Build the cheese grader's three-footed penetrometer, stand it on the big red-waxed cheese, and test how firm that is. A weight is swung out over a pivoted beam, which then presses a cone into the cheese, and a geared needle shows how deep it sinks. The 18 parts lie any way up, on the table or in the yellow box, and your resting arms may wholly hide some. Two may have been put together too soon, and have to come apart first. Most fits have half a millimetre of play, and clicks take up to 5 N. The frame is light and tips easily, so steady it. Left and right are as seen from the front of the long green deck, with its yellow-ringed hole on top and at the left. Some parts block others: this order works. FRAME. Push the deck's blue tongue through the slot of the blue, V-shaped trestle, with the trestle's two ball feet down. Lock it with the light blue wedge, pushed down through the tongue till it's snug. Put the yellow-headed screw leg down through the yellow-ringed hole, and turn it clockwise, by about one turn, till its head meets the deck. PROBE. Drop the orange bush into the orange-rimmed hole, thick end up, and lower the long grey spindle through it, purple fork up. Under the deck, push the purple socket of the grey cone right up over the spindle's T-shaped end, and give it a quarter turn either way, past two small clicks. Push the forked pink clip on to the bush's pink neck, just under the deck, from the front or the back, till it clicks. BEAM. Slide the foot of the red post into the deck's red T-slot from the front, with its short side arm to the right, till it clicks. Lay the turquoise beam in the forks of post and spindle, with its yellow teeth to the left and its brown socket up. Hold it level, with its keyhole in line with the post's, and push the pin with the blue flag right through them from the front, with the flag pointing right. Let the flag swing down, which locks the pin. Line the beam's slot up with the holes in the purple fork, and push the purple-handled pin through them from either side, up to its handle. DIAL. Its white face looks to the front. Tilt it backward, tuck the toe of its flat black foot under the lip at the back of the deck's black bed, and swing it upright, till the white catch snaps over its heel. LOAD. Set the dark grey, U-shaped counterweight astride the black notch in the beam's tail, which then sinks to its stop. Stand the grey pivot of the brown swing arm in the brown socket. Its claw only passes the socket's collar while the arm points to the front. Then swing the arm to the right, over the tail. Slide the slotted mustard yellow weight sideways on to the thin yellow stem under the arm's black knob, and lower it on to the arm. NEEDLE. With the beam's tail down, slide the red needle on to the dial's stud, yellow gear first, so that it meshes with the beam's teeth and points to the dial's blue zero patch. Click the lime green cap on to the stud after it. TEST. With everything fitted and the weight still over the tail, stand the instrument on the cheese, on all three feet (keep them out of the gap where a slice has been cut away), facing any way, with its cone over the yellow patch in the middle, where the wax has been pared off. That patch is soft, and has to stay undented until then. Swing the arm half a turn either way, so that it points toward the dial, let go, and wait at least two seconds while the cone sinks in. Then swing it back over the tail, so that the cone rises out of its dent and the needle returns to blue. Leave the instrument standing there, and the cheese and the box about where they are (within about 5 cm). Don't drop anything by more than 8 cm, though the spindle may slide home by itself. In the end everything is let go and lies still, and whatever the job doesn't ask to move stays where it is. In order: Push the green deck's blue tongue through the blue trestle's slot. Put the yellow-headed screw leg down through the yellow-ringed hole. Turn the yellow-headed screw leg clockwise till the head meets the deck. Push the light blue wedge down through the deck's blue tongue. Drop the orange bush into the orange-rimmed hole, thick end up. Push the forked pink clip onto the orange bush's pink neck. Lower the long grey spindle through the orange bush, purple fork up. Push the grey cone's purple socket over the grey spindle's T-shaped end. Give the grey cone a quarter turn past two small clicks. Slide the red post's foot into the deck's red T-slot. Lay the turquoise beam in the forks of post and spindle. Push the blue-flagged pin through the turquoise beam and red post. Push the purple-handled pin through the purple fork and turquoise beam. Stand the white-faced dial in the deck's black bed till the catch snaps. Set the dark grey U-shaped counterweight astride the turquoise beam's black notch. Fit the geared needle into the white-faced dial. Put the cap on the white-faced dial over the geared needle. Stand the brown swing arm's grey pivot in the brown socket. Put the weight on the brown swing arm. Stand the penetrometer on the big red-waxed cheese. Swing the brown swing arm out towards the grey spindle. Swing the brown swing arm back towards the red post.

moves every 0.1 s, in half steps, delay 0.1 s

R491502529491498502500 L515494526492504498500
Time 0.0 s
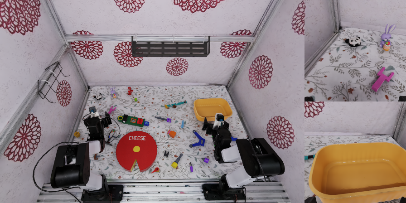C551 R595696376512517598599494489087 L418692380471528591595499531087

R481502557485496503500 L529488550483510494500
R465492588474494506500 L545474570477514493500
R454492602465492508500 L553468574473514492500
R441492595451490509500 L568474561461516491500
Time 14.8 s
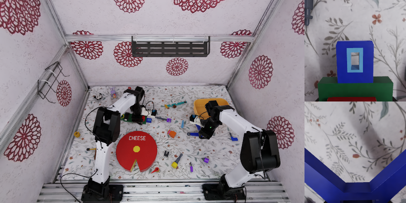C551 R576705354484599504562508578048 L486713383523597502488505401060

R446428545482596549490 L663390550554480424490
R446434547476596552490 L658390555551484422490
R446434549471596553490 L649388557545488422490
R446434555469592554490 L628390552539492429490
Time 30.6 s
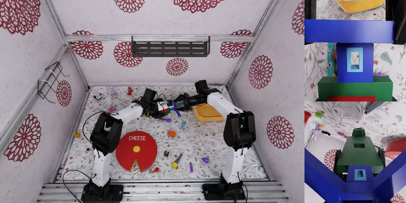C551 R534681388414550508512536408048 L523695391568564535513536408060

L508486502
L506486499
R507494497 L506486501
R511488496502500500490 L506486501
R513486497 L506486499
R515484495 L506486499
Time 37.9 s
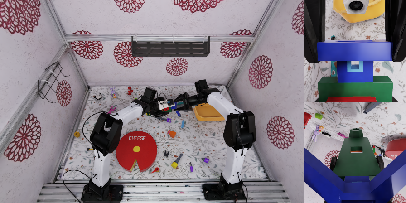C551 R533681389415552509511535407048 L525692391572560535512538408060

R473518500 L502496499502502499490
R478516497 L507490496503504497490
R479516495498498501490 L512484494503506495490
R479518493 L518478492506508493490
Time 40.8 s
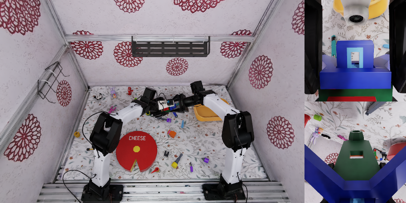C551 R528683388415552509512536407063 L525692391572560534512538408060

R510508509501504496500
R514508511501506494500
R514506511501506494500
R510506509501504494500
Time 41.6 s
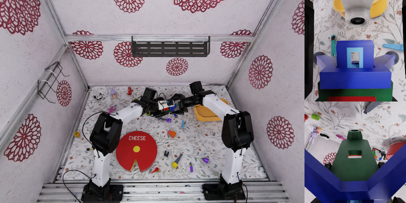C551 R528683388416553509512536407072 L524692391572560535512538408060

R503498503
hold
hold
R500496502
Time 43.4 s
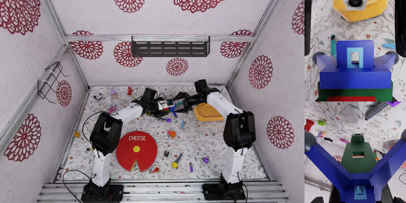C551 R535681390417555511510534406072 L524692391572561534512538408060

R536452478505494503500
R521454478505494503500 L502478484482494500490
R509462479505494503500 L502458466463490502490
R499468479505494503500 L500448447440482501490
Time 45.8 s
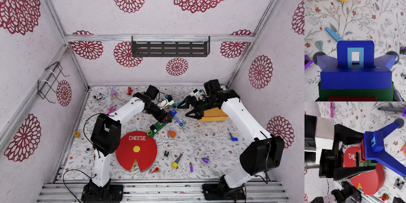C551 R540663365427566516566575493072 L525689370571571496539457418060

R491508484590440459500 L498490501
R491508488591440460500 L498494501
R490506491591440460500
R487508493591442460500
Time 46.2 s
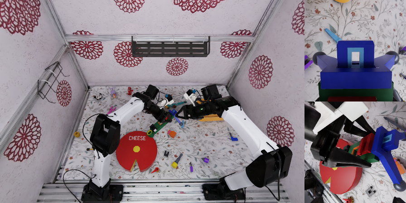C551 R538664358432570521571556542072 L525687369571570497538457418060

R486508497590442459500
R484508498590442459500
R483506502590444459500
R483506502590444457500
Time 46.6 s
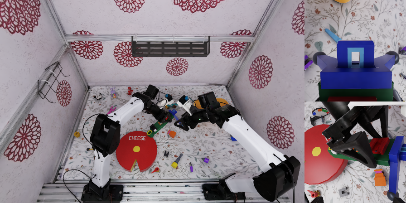C551 R535666352436571529558520579072 L525687369571570497538457418060

R481506502590444457500
R478506505590446457500
R478506507590448457500
R475508509590448455500
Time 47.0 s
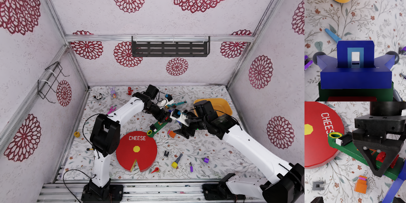C551 R532669348439570537529476593072 L525687369571570497538457418060

R475506511590450455500
R473506512590452455500
R472508514591452453500
R467510517591456453500
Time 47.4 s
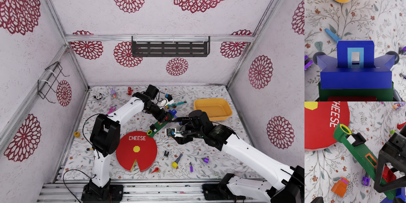C551 R528674344441567546493439579072 L525687369571570497538457418060

R464512521588458455500
R463516526584462458500
R462516532578468463500
R459526542567476468500
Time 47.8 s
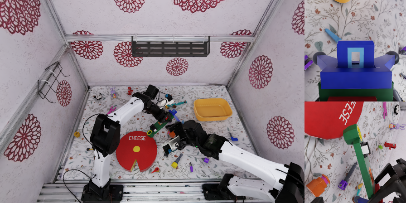C551 R523679342442561554459421545072 L525687369571570497538457418060

R458536550557482474500
R469518544540492487500
R480498534530498497500
R484476523519502505500
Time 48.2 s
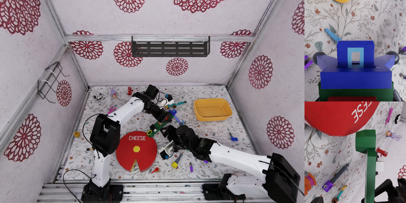C551 R519687346444557560443421522072 L525687369571570497538457418060

R488480518513504505500
R493490513509504504500
R495492513507506504500
R495496511505506503500
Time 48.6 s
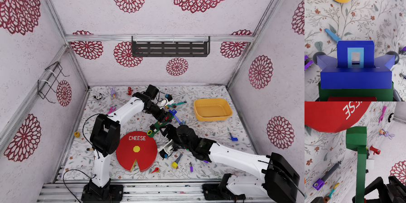C551 R517685348443553563444419517072 L525687369571570497538457418060

R499502506
R500504502
R502504500
R502504500
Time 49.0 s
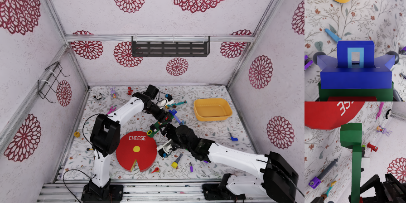C551 R517684349443551565445418516072 L525687369571570497538457418060

R502504499
R500504498
hold
hold
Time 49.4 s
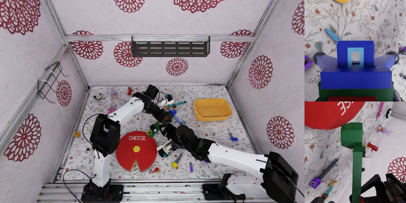C551 R517684349444551565445418516072 L525687369571570497538457418060

hold
R491508510498500500460
R481514520498500501460
R475516527497500503471
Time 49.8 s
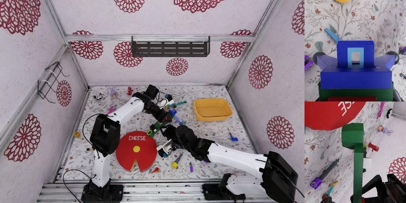C551 R517686349444552565445419518044 L525687369571570497538457418060

R472502531501500506492
R475482527504498509500
R475472527506498512500
R477472528506498510500
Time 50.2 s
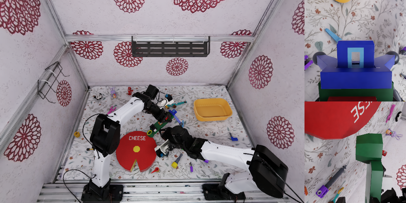C551 R514692351445555563443420520026 L525687369571570497538457418060

R478478526506498508500
R480478524506498508500
R480478524506498508500 L505498497
R480480524504498507500 L508496494
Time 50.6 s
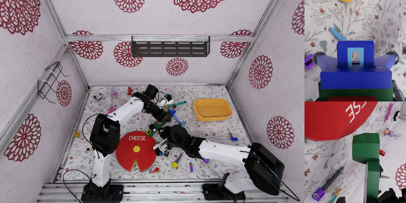C551 R513693353445554564444420520026 L523688371570572499540460418060

R480480524505498505500 L508496492495502495490
R483480521505498505500 L511496488495502495490
R486478517505498505500 L512496484493504494490
R486478515505498505500 L514496485493504494490
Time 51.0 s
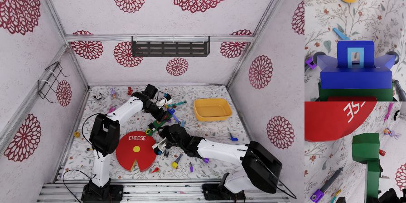C551 R512693354445554564444420520025 L523688372570572500541461417060

R486476515504498507500 L514494485493504496490
R486478515504498507500 L514494485493504496490
R486476515504498507500 L514494485493504496490
R486476515504498507500 L514494485493504496490
R487476513504498507500 L514494485493502496490
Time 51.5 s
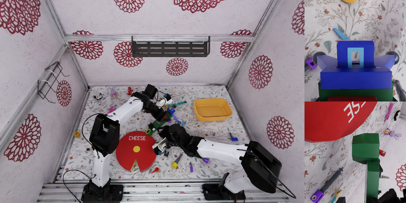C551 R512693354445554564444420520025 L522688372570572500540461417060

R495480505503498505500 L514494485493502496490
R503480497501500502500 L514494483491502496490
R509484490 L514494483491502496490
R511484486500500500500 L514494483493502496490
R511486488 L512494484493504496490
R516480485 L509496488495504497490
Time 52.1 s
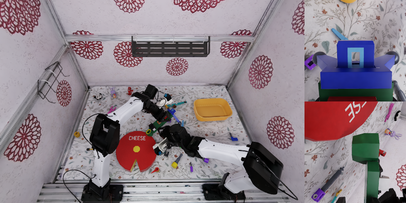C551 R513693353445555563443420520025 L523688371570571499540460418060

R519476480 L504496493
R517478481 L503498495
R511482488
R507490496 L491506510
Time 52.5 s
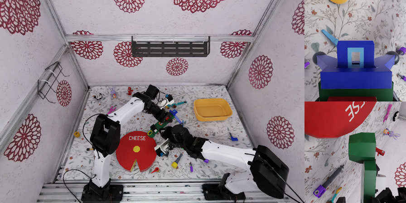C551 R514690351444554563444420520025 L526686368572569495537456418060

R507496496 L489508512505498503490
R507496496 L491508512505498503490
R509496496 L491508512503498503490
R509496498 L491508512503496503490
R507498496 L493506513505498503490
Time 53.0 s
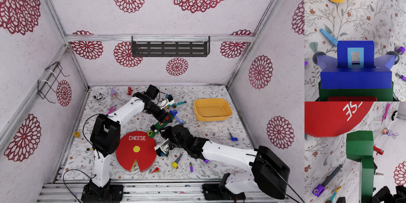C551 R514689351444554564444419520025 L525686368572569494537455419060

R505504497 L495506511505498503490
R503508497 L496506509505498503490
R503506497 L496506509
L498504508
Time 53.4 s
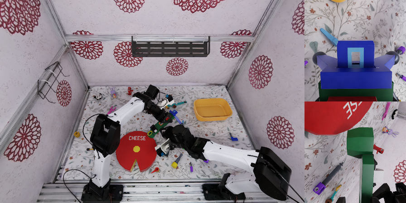C551 R515689351445554564444419520025 L525687368572569495537455419060

L498504508
L499502506
L499502504
hold
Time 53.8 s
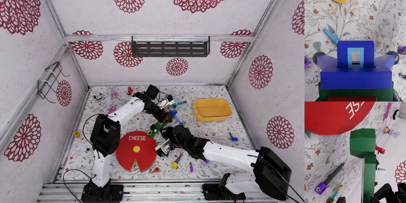C551 R515690350445554564444420520025 L525687369571570496538457418060

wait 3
R491494510501500502500
R485488519503500505500
R480484524505500505500
R477488528505500505500
R475488529505500505500
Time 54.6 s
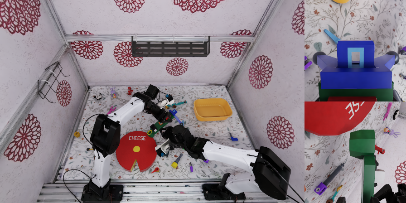C551 R515690351445554564444420520025 L525687369571570497538458418060

R478488526505500505500
R478490526505500505500
R477490528504500507500
R480488526505500505500
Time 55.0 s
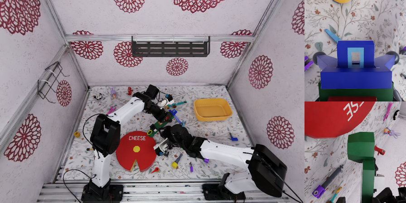C551 R513691352445554564444420520025 L525687370571571497538458418060

R480488526505500505500 L503498495
R482488527505500505500 L504496493
R484488525505500505500 L504496493
R484488523505500505500 L506496493
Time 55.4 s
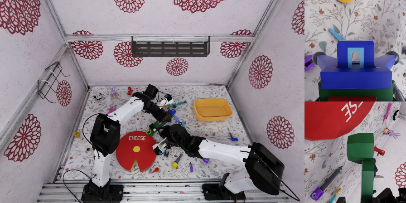C551 R512691353445554564444420520025 L524688371570571498539459418060

R487488522505500505500 L506496491
R487488522505500505500 L506496491
R487488522505500505500 L506496491
R487488522505500505500 L506496491
R487486520505500505500 L507496489
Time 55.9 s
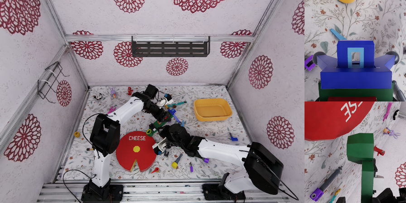C551 R512692354445554564444420520025 L523688371570571499540460417060

R488486518505500505500 L507496487495502497490
R488486518505500505500 L507496487495502497490
R497486505503500503500 L507496487495502497490
R502484499 L507496487495502497490
R506484491502500500500 L507496487495502497490
R511484486 L507496487495502497490
R511488486 L505498489
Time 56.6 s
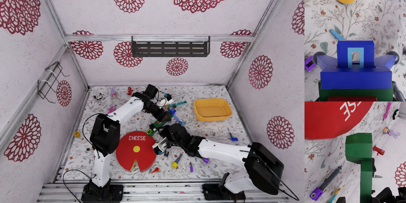C551 R512690353445553564445419520025 L524687370571570498539458418060

R519492482 L496500499
R522496474 L485502513505498505490
R521498478497502495500 L486502515505498505490
R514502485497502495500 L489502514505498503490
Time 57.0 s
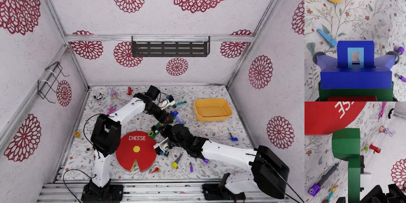C551 R514687352444552565446418519025 L527687367572569493536454419060

R510510492495502495500 L490500516507498504490
R510514494495502495500 L492498517508498502490
R508510494 L495498513508498502490
R505508495 L498496508
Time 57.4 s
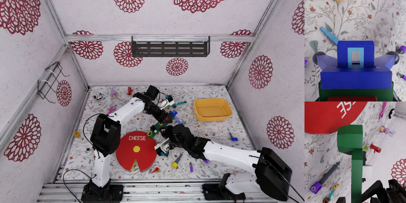C551 R515687351444553564445419519025 L525688368571570494537455419060

R505506495 L501496506
R503502497 L503494505
L503494503
L503494503
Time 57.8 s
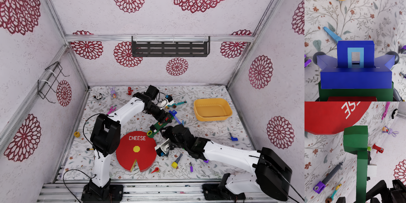C551 R515688350446554564444420521025 L525688369571571496538457418060

L502494500
L502496500
L500496498
L500496498
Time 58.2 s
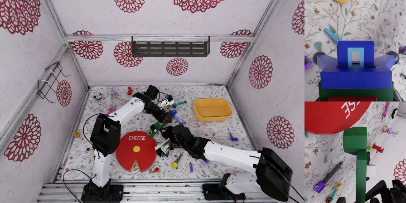C551 R515688350446554564444419521025 L525688369571570496538457418060

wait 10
R493500513503498503500
R487500522505498505500
R486500524505498505500
R484508523
R484510525
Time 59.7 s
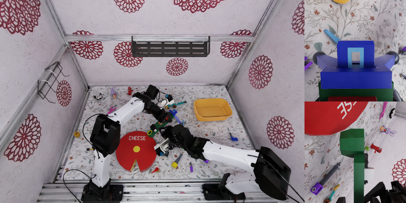C551 R514688351445552565446418520025 L525687369571570497538458418060

R486506524
R484504523
R484500525
R482498525
